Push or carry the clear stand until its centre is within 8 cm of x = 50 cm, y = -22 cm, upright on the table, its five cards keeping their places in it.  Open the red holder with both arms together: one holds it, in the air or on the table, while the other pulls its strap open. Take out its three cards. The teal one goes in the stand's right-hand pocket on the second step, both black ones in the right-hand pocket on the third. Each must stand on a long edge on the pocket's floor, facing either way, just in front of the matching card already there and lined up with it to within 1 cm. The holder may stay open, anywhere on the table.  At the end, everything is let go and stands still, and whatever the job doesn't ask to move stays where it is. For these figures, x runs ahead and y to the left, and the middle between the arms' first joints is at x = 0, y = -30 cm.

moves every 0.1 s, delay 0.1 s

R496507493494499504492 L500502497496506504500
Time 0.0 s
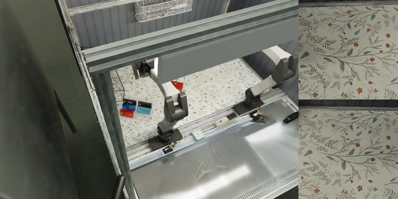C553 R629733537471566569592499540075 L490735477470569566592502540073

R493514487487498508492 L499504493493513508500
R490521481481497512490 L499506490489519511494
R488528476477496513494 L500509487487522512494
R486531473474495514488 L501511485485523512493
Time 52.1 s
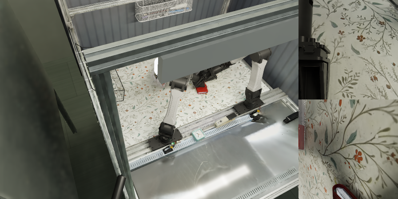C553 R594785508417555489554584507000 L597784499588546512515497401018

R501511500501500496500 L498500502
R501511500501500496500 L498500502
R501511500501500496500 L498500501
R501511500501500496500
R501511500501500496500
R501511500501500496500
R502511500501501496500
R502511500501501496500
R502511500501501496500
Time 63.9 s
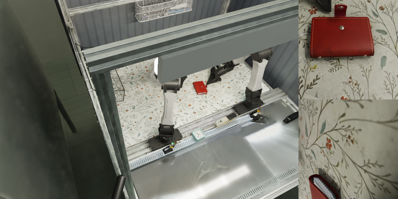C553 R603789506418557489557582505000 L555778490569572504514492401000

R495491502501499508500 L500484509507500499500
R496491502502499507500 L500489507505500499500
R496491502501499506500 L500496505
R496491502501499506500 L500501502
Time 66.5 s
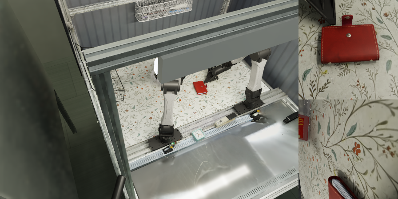C553 R597785506415550484549587511000 L555774492570571509514498401000

R490507498
R494508499
R497502501499502498500
R497497501499502498500
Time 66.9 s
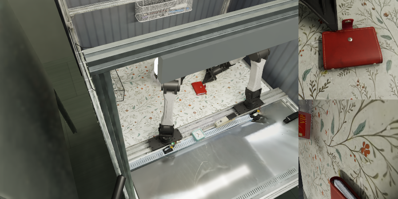C553 R594785505415549483548587510000 L555774492570571509514498401000

R494490500
R491484499
R492485500
R495492501
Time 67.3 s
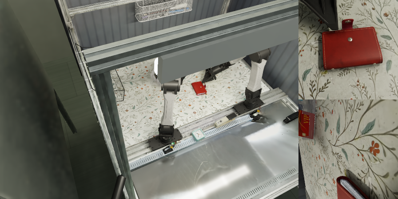C553 R592782505415549483548587510000 L555774492570571509514498401000

R499500501499502497500
R501504500499502496500
R501504500499502497500
R500503501500501497500
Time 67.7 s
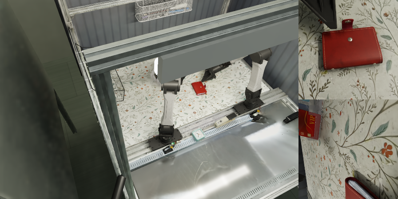C553 R592780505415549483548587510000 L555774492570571509514498401000

R500502500
hold
hold
hold
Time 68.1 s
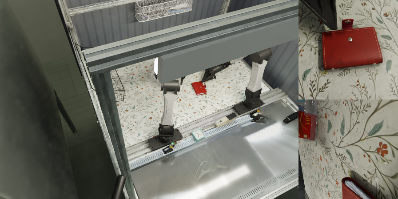C553 R592781505416551483550586509000 L555774492570571509514498401000

hold
hold
R504495501500499501514 L513508501500497500517
R508491501500499501510 L525516502500494500517
R511488501500498502510 L533521503500492500515
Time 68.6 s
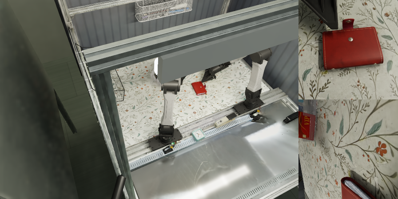C553 R592781505416552483551586509008 L556775492570571509515498401010

R510495500500496503521 L535519507501491501510
R508503499499495504528 L529514514503490501511
R506508497498494504514 L522512517504490501508
R505512495497494504500 L516511516503490501500
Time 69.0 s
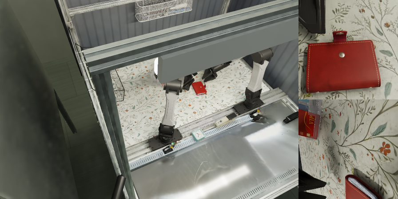C553 R594778506416551482550586512038 L568782490570571510519495402031

R505510496497496503500 L509508512503492502500
R502507496498497503500 L508506511502494502500
R499505497498498503500 L507506510502496502500
R498506497498498503500 L507506509502497501500
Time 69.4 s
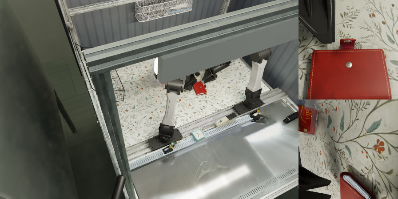C553 R595780505416550479549586512036 L572785492569571514524497403030

R497507497498498503500 L507506508502497501500
R498506498498499503500 L506503508502497501500
R498505498499499503500 L506502508502497501500
R498504497498499502500 L507502507502498502500
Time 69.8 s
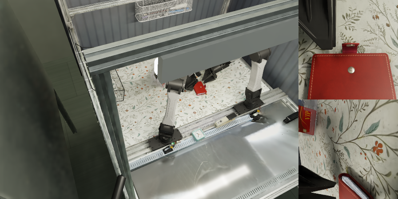C553 R594781506416550480548587513036 L574787493569571515525497403030

R499504496498499502500 L507502507502498502500
R500504496497499502500 L506500507502498502500
R500505496497499502500 L503498508502498501500
R500505496497499501500 L501496509502498501500
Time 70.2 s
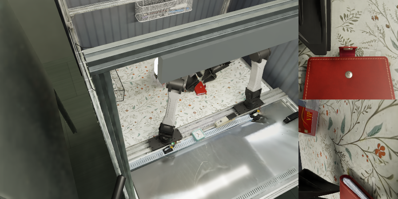C553 R594781506415549480547587513036 L576788493569571515525496403030

R501504496 L500496509503498501500
R501501497 L500496509503498501500
R501500498 L500495509503498501500
R501501498 L501495508503498501500
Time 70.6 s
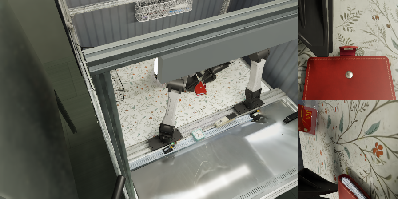C553 R594782505415548478547588512036 L576788493568572515525496403030

R501501498 L501496507
R501501499 L501497504
L501498502
hold
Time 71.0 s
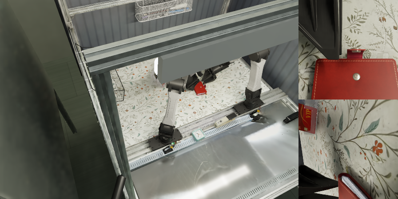C553 R594782505415548478547588511036 L576787495567572518527499404030

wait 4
R497501499
R494501498
R490501497
R489502497
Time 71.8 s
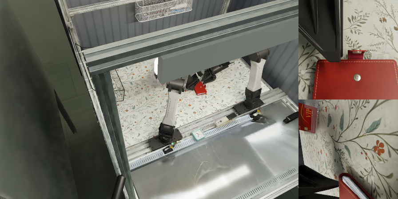C553 R593782504415548477546588511036 L576787495567572518527499404030

R492502500
R495502502
R496500503
R495497503
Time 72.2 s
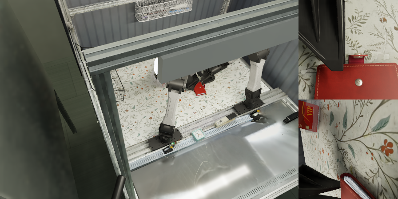C553 R591782503415547476546588511036 L576787495567572518527499404030

R494494502
R492491502
R490487501
R488484501503500501500
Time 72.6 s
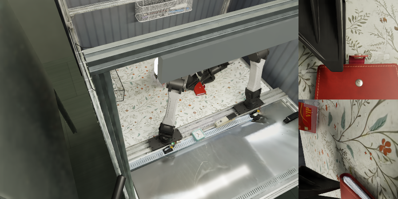C553 R591782503416548477548587508036 L576787495567572518527499404030

R489484501504500501500
R490485502504499502500
R490487502504499503500
R491488502503499503500 L502500499
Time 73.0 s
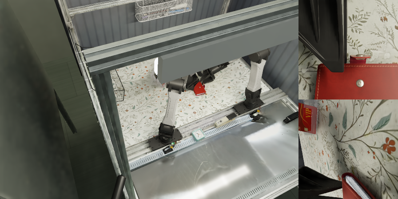C553 R591781503416549477549587508036 L575787495567572518527499404030

R491488502503499503500 L502500499
R491488502504499503500 L502499499
R491489502504499503500 L502500499
R492491502503499503500 L502499499
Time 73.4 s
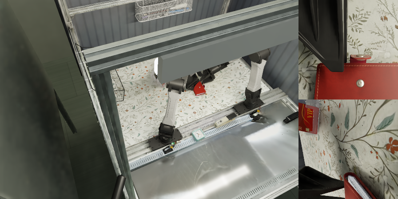C553 R590780503416549478549587509036 L575787495566572518528499404030

R494495503503499502500 L503499500
R496498503 L504498500
R496499503502499502500 L504498500
R496499504502499502500 L504498500
